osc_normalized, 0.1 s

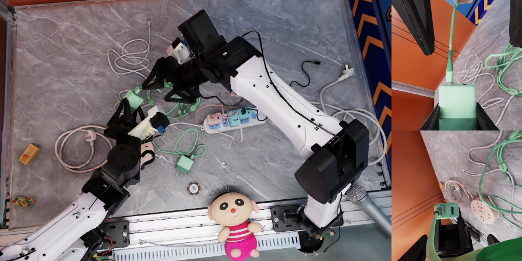R 352 76 181, -10 80 -60, -21 -60 -77, 71. L 331 151 152, 97 -4 -23, -21 -54 -82, 39. Camera 139 5 768, 18 -2 -98, -9 -100 0

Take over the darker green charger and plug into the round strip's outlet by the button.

[0.000, 0.001, 0.002, 0.002, -0.003, -0.003, -0.51, 0.000, 0.000, 0.000, 0.000, 0.000, 0.000, 1.00]
